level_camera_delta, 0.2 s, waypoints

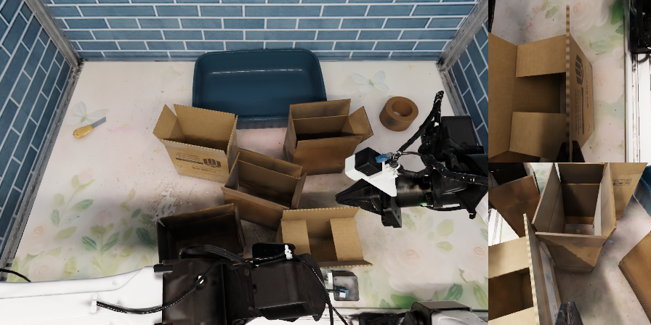R 173 539 217, -81 57 11, 20 9 98, 0. L 79 543 93, 55 77 33, 4 37 -93, 2. Camera 715, -2 88 48, 100 2 0

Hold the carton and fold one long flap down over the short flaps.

R501499478484501504500 L501500499499500500498
